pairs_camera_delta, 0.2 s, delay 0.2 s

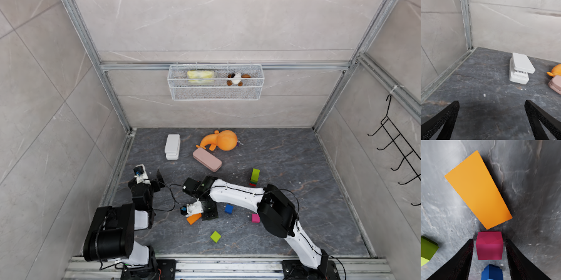R -7 326 880, 2 65 76, -16 -75 64, 50. L -289 162 916, -18 -55 82, 97 -24 6, 94. Camera 901, -1 -65 -76

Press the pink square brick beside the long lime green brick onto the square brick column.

R: position x=-1 y=+0 z=+1 rotation rx=+0.1 ry=-0.1 rz=+0.1 grip=-4 | L: position x=+0 y=+0 z=+0
